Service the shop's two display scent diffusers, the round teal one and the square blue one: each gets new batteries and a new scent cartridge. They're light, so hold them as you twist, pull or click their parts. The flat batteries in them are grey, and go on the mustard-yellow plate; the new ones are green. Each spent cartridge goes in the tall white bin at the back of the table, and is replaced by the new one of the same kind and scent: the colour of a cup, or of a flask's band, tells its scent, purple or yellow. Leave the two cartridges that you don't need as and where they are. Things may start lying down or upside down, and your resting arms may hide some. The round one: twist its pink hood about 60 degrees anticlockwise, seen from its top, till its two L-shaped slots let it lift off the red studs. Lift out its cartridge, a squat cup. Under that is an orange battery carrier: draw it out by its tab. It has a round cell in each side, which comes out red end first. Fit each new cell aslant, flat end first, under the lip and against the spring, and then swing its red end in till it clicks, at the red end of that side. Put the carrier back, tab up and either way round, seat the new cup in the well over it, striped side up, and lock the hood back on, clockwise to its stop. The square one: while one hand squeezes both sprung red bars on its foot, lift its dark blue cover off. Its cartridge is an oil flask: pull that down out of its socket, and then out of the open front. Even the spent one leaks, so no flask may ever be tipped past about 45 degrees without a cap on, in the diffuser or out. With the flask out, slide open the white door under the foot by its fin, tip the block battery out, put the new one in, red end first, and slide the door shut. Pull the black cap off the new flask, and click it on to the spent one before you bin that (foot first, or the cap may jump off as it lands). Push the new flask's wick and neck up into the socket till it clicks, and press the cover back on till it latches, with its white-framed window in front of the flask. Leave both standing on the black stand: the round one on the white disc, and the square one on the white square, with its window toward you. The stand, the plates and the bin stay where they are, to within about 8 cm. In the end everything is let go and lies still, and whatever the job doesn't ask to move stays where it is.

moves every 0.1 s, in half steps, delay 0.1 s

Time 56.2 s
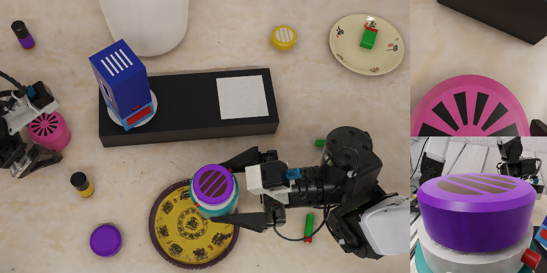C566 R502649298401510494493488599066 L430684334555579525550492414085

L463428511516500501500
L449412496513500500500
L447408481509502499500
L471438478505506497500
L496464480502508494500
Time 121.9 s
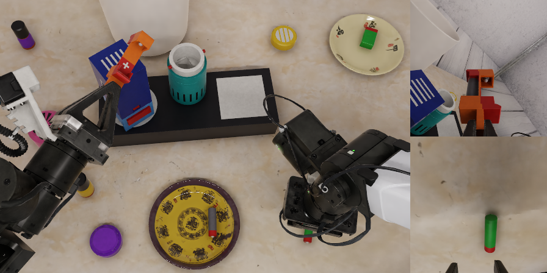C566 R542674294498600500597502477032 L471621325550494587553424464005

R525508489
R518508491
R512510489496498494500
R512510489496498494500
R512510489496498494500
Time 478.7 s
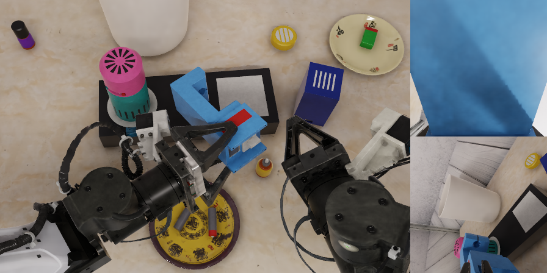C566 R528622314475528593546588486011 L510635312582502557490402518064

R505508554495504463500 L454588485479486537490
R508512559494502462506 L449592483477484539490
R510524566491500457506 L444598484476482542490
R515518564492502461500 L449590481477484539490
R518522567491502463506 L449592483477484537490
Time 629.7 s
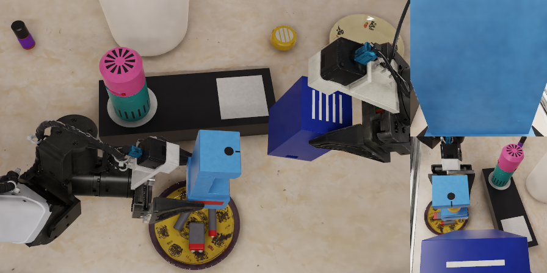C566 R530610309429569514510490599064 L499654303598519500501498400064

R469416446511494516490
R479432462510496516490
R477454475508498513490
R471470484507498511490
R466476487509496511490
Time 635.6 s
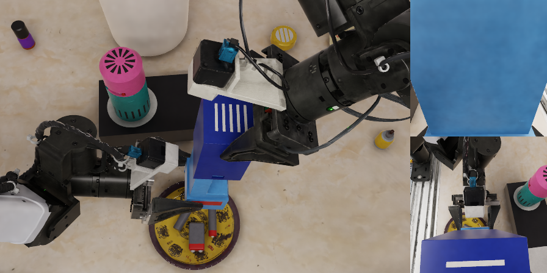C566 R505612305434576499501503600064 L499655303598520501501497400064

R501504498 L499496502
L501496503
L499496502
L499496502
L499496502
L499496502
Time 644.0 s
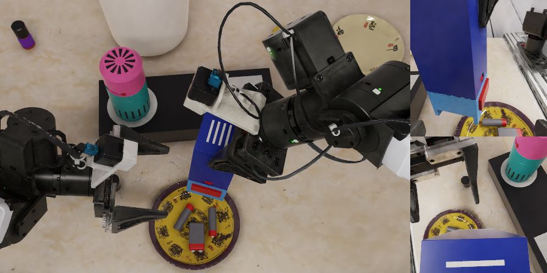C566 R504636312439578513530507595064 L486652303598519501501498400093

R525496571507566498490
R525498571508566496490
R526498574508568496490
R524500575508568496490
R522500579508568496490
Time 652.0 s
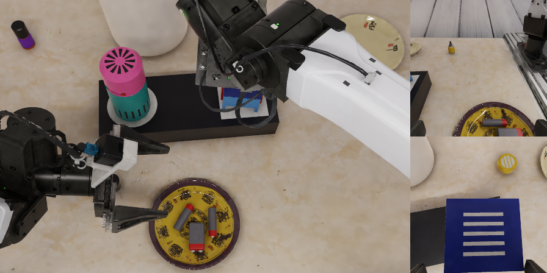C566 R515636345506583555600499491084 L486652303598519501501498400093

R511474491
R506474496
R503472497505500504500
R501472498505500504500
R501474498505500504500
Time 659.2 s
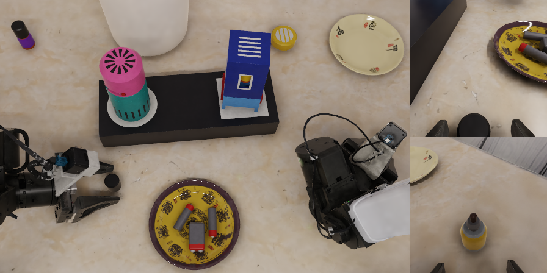C566 R579679327564542565571499430053 L462681312589541521525497403053

L499516510500496506500
L498516508500496506500
L498516508499498508500
L498512508500498506500
L500508506
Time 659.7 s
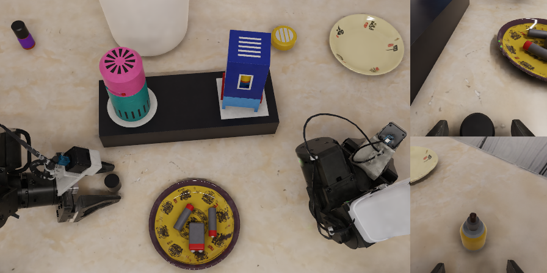C566 R579679327564542564571499430053 L462682312588543523526497404053

L500504506
L500500506
L500496506
L501496504
hold
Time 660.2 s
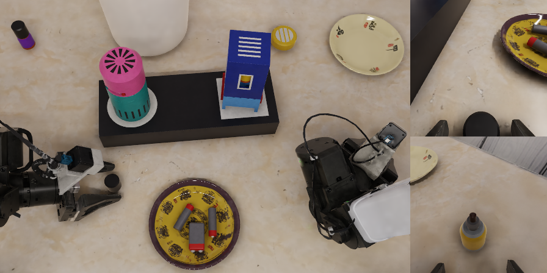C566 R579679327564542564571499430053 L462683313587544523527498404053

hold
hold
L500498500500500500460
L501498498500500500460
L500498500500500500466
L501498498500500500475
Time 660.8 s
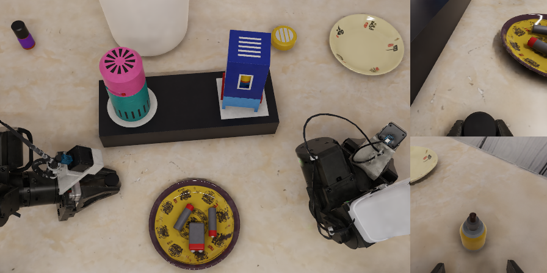C566 R579679327564542564571499430053 L462683313587544523527498404025

L501498498500500500475
L501498498500500500475
hold
hold
hold
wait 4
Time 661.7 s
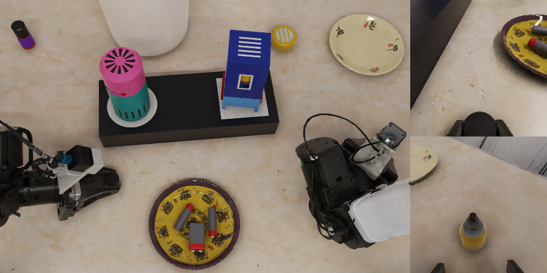C566 R579679327564542564571499430053 L462683313587544523527499404025

hold
R509508511
R518514523
R522518530
R515512537
R506506538504494506500
R500498534506494506500
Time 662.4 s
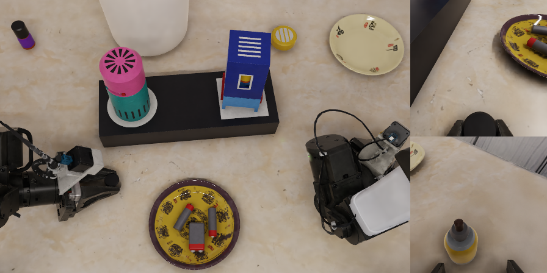C566 R583682328567543561569495428053 L462683313587544523527498404025

R498496533507494504500
R498496533507494504500
R500500534507494504500
R501498536506494506500
R501500536504494506500
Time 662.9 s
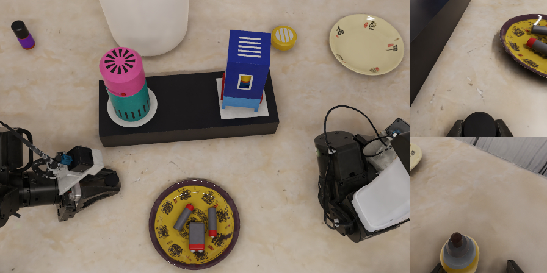C566 R586684331567542562569497428053 L462683313587544523527498404025

R498500531503492505500
R494500525503492503500
R491500520501492503500
R490500518501492503500
R491500516501494504500
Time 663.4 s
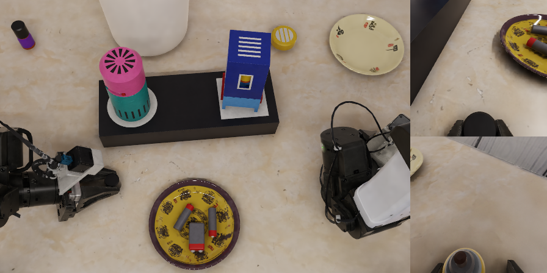C566 R587684333566542562569498428053 L462683313587544523527498404025

R491500516501494504500
R493500515501494504500
R494500511
R498500506
hold
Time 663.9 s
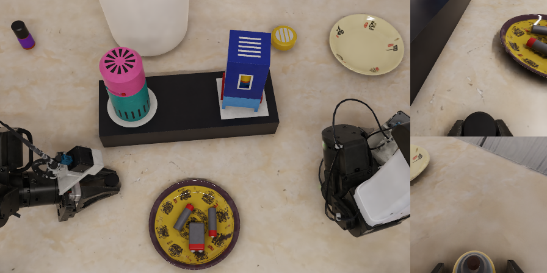C566 R586684335564543564571499430053 L462683313587544523527498404025

hold
hold
hold
R501498498500502500460
R501498498500502500460
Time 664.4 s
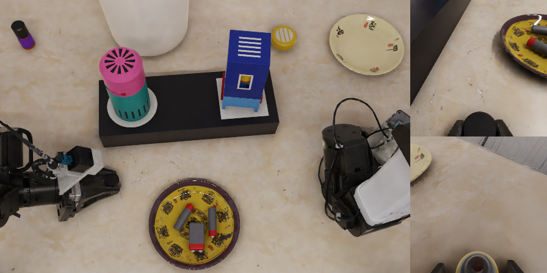C566 R585684335563543565572500430044 L462683313587544523527498404025

R501500498501502498467
R501500498501502498474
R501498498501502498474
R501500498501502498474
R503500499
R503500497
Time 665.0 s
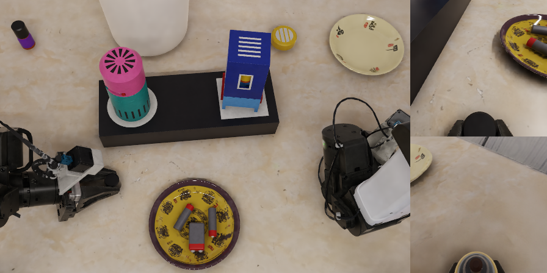C566 R585684336563543565572499430027 L462683313587544523527498404025

R503500497
hold
hold
hold
hold
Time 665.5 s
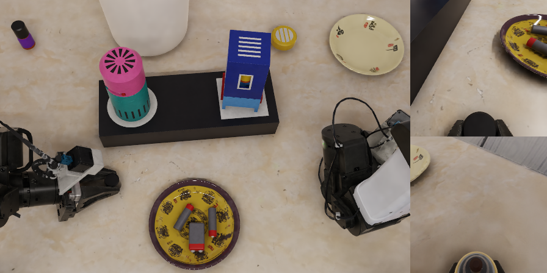C566 R586684335564542564571499430027 L462683313587544523527498404025

R501470498 L499472502
R501440498 L500444500
R490432492500490500490 L508418501503504499490
R480440489502478501490 L519414500498506499490
R475470479494472498490 L525424495492510499490
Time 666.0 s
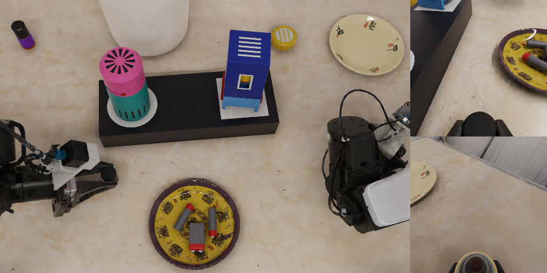C566 R586677336564541565571501430027 L462675313587543525527502404025

R465488478490464499490 L530430493487510500490
R458482488494460500490 L534432492487512502490
R454478491497458501490 L538428494487512502490
R461482496500466500490 L527448496489508501490
R459482497502464501490 L530452497491510501490
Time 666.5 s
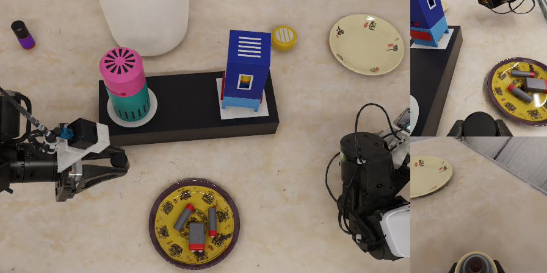C566 R582672331552543574582498443027 L470657313589543516517502401025

R456478498503462503490 L539450496491514501490
R453470495505458504490 L555434499495518503490
R458472501505466504490 L540446505497512501490
R457478496502464501490 L542452501496514501490
R456486492498462499490 L546456500495516503490
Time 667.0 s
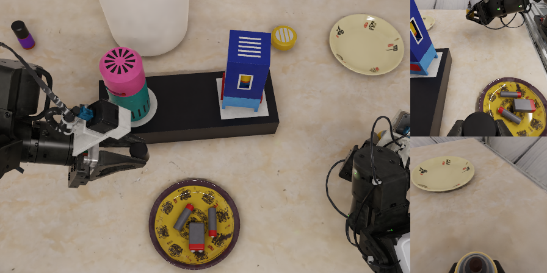C566 R577669329538542582591500458027 L478647312590543506506500400025

R454484485498458499490 L563444502497520501490
R459486491500464500490 L549458505497516501490
R459488489500464500490 L549464504495516503490
R458492486498462499490 L554466503492518504490
R455486483498458499490 L566454503495522503490
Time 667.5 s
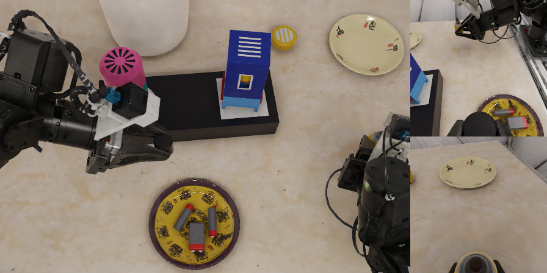C566 R572666327523542588597500475027 L489637311590543494494500400025

R460486487500464500490 L551464504497516501490
R461490485498464499490 L550468502497518501490
R462496481494462498490 L557468500497522501490
R459492478496460499490 L571460500497526501490
R465494484498466499490 L555468499500522500490
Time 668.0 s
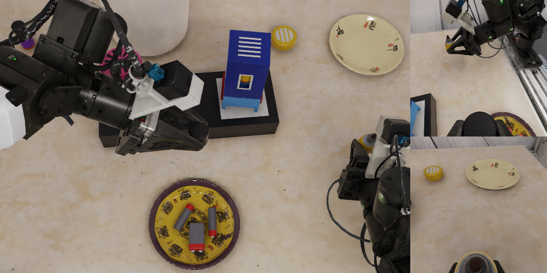C566 R566662324506541591600500493027 L501628311588544482481499402025

R461498483496464499490 L554474497498524499490
R460496481496462499490 L561478495496526501490
R455490477496456499490 L579474497496532499490
R461484483502464501490 L559482492496526499490
R457482484500462500490 L554510490494526498490
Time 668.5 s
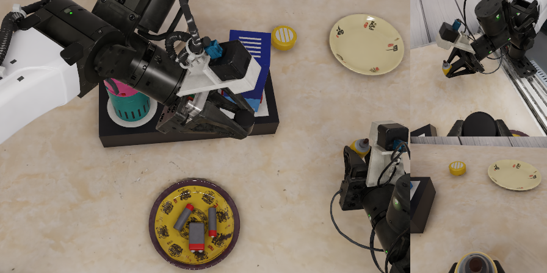C566 R561661321491542590599500510027 L515622312584545470466500406025

R453480482500458500490 L552536490494526498490
R451468482504456501490 L568552493494528498490
R444452479508448502490 L551542493496522499490
R434444476509440503490 L527522496497514497490
R430444471509436503490 L506498500500508494490
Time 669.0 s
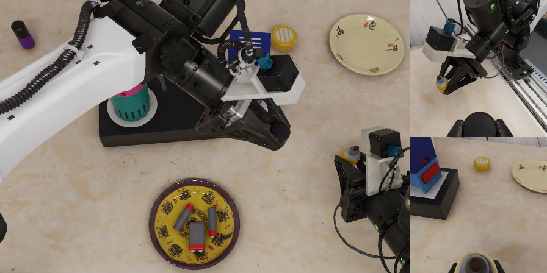C566 R557661318476545586596500527027 L525628310578546458454497411025

R427444466508432502490 L503490503501506492490
R426444463508430502490 L503490505501504492490
R426442461509428503490 L504492506498504493490
R441454468509444503490 L505496504498504493490
R445458467509448505490 L503500503
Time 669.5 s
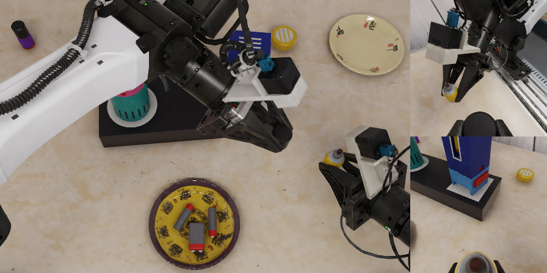C566 R547654313447546572581501559027 L525627309578545456451499413025

R449458469511452506490 L501508503
R452454472511454506490 L499508504
R463456479511464506490 L499506504
R468458481511468506490
R471460480511470506490
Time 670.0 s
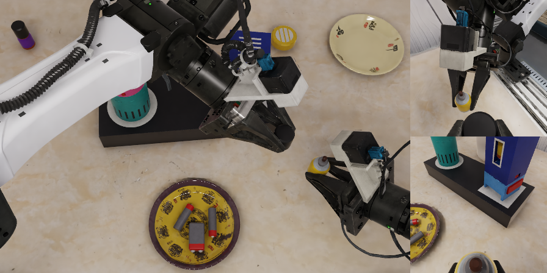C566 R541652309434546560568502573027 L526628309578543454450498413025

R470460482511470506490
R472460482511470506490
R472460482511470506490
R471460480511470506490
R474462483512476508490
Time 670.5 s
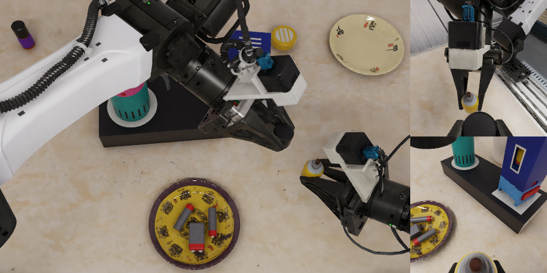C566 R537650307427546551558502581027 L526628309578543454450498413025

R480464485512480508490
R485468489510484508490
R487468489510486508490
R486468491510488508490
R486468491510488508490
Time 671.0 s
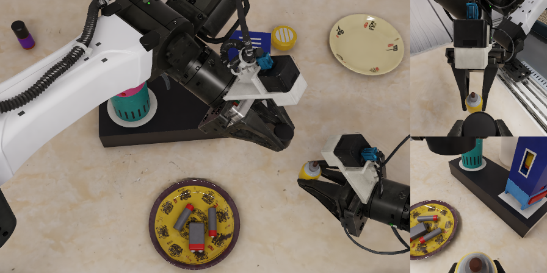C566 R536649306425545547554502584027 L526628309578543454450498413025

R487472494509490505490
R491480495507492504490
R495490496
hold
hold
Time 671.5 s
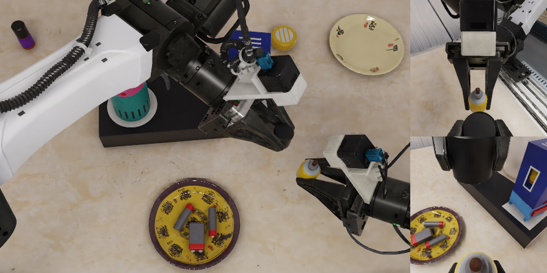C566 R535645305421541546550500586027 L526628309578543454450498413025

hold
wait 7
L521500488501500503490
L541500478503500503490
L559500469505498504490
L570500460506500506490
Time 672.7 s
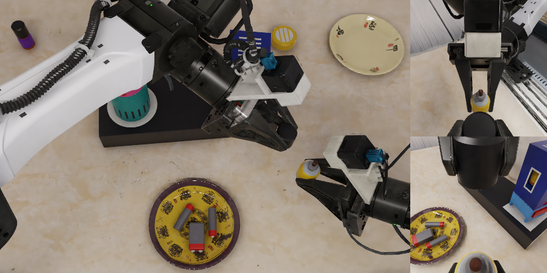C566 R534645305421541545550500587027 L527628309578543455451498413025

L551502473504498506490
L538502487503496503490
L530502499504494501490
L524502504504494501490
L518504504
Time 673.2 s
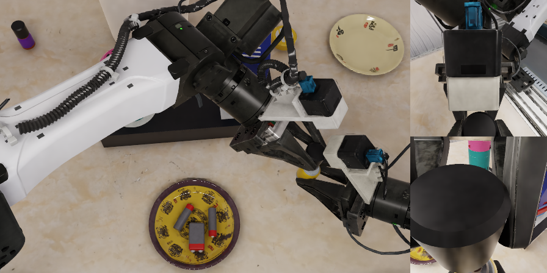C566 R535645305421541546550500587027 L536628303577545455450499413025

L513514500
L511522497
L511530497
L509532497
L511530497
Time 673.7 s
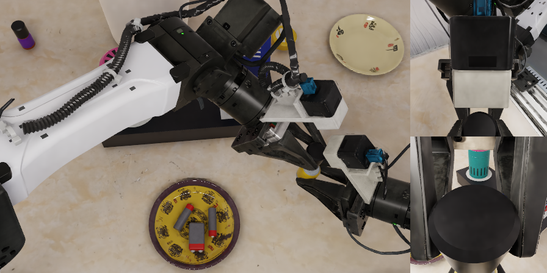C566 R535645305421541546550500587027 L536630304577546456451499413025

L511528497
L509530497
L507532498
L506532500
L506530500
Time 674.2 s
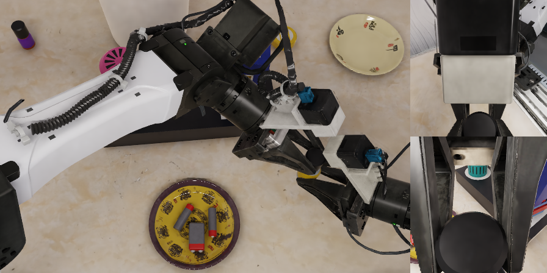C566 R535646305422542546551500586027 L537633303578545456451500413025

R498496499 L506530500
R498494499 L504528499
R497492501 L504526501500498506490
R497492501 L504526501499498508490
R497492501 L504526501499498508490
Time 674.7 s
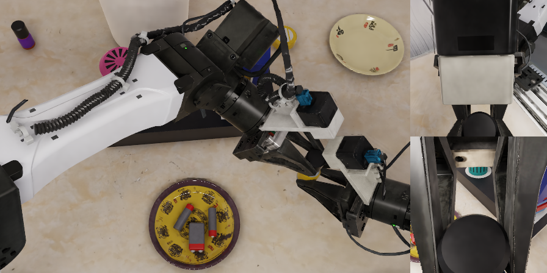C566 R535646305422542546551501586027 L537634303578544456450502413025

R497492501 L504526501499498508490
R497492501 L502524501499498508490
R497492501 L501520503499498508490
R497494501 L499516504500496506490
R497494501 L499510504
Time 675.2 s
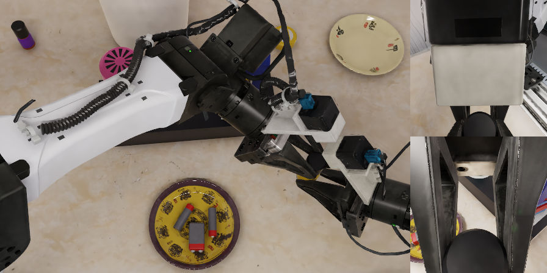C566 R535646305421542545550501586027 L538636303577545455450500413025

R499494502
R499494502
R499494502
R499494502
R501496503
R499496502
R499494502
R499494502
R499496502
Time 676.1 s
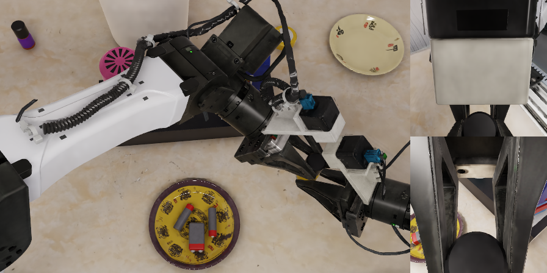C566 R535647305421542545550501586027 L538637303577545456451499413025

R499494502
R499494502
R499494502
R499494502 L498498499
R499494502 L498494499
R499494502 L500494500502500501526
R499494502 L498494499502500501526
R500496500 L499494497500500500521
R503516497492504498490 L502480492498506493500
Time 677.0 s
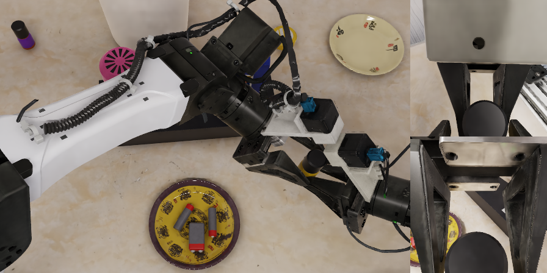C566 R534644306420539546549498587027 L537640304576550459453499412049

R504518495491504497490 L505476491499506491500
R506522496489504496490 L508468490498508487500
R506524496489504496490 L492458498498508487500
R506522496489504496490 L479452506498508487500
R505522497491504497490 L472448510497508489500
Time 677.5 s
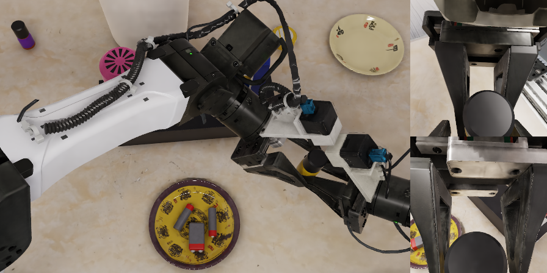C566 R534643306420538546549497587027 L536641304575551459454498411049

R504518499492504498490 L476448509498506487500
R503514499494504498490 L477448507500506487500
R503510499 L479452501499508489500
R503508499 L481448500500508487500
R501506498 L482446505500506487500
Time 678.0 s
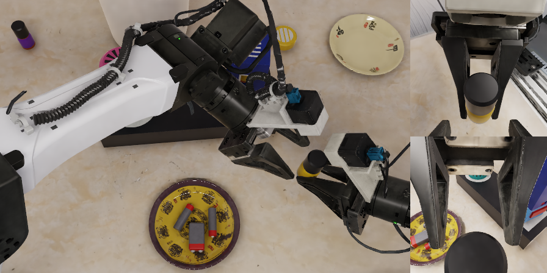C566 R535644306421541546550500586027 L532639307575551458453497412049

R499506497 L482452503500506487500
R499504497 L480450502500506487500
L482450503500506487500
L487450500500504487500
L492452498500504487500
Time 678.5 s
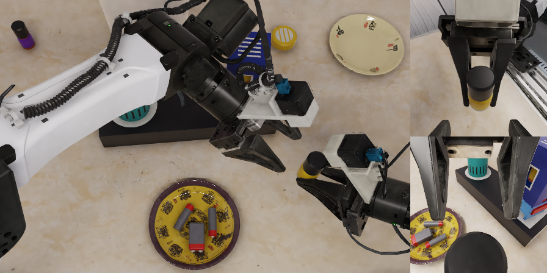C566 R535646305422542546551501586027 L529637309575551458452497412049

L496456494500504487500
L496456494500506487500
L497454495501504485500
L497454495501504485500
L499460497500504487500
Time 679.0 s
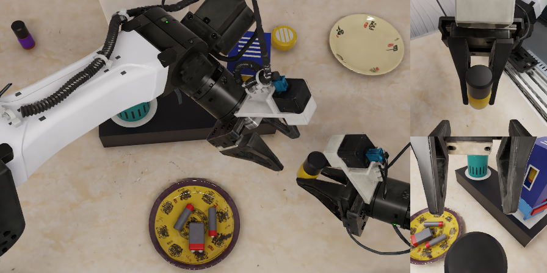C566 R535645305422541546551501586027 L528636308575550457452496412049

L499464497501502490500
L499472497502502492500
L499484497
L501496498
L500506500
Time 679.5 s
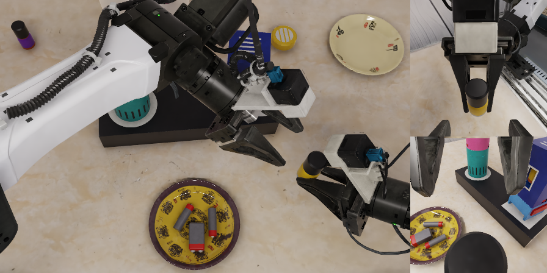C566 R535645305422541546551500586027 L528631308577546456450500413049

L499508502
L499508502
L499508502
L499508502
L501508503
L501508503
L501506503
L501506503
L514510496
L528514490497500501500
L528514490
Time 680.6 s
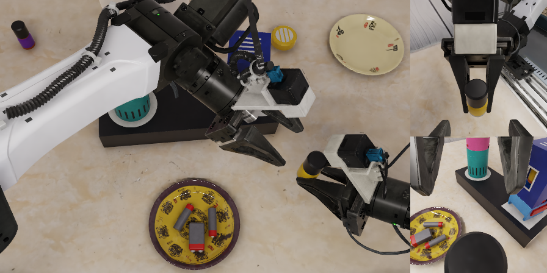C566 R535645305422541546551500586027 L528631308577546456450500413049

L533520488
L537526485
L537532485
L529534488496498505500
L526538492496498507500
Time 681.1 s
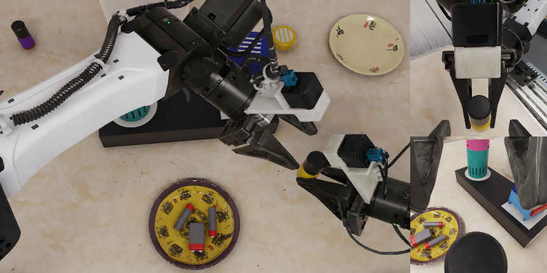C566 R535645305422541546551500586027 L532629306578544456450502413049

L523542493496498507500
L525542489496498507500
L525542487496498507500
L526542485496498507500
L521540488496498507500
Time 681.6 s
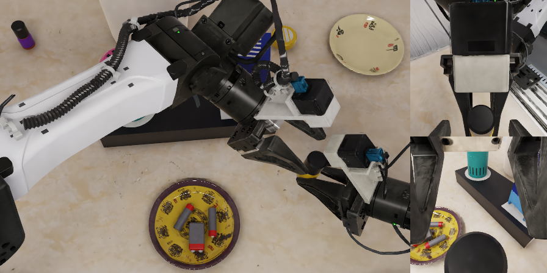C566 R535645305422541546551500586027 L535631305578544456450502413049

L517538493496498507500
L512538496496498507500
L509536497496498507500
L510536495498500508500
L508534494498500508500
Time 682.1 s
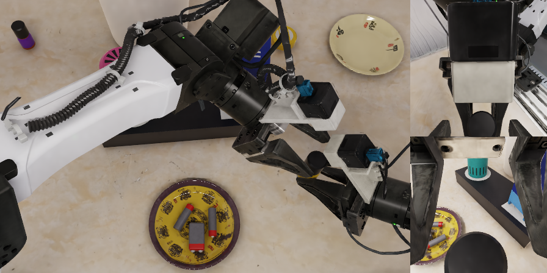C566 R535645305422541546551500586027 L537631304578544456451501413049

L508532496498500506500
L503520497
L503506499
hold
L502496501
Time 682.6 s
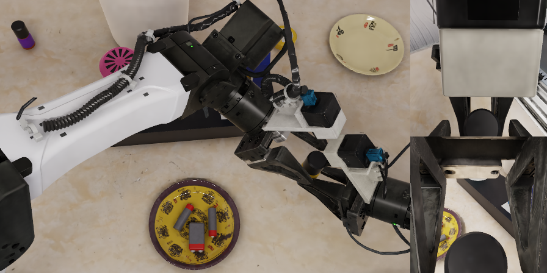C566 R535645305422541546551500586027 L538636304577546456451499413049

hold
hold
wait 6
L500496500500500500460
L500496500500500500460
L500498500500500500469
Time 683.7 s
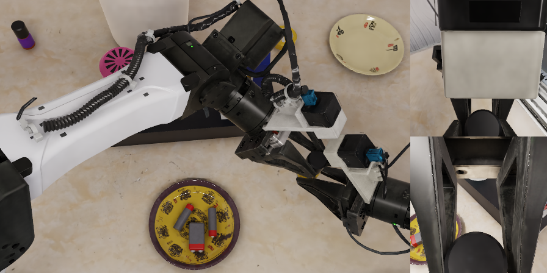C566 R535645306422541546551500586027 L538636304577546456451499413028

L499496502500500500475
L499496502500500500475
L499496502500500500475
hold
hold
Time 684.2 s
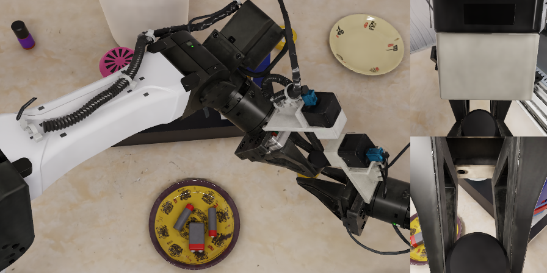C566 R535645305422541546551501586027 L538636304577546455451498413025

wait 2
L501506503
L501512503
L501512503
L501518503
L501524503
L501524503
L501524503
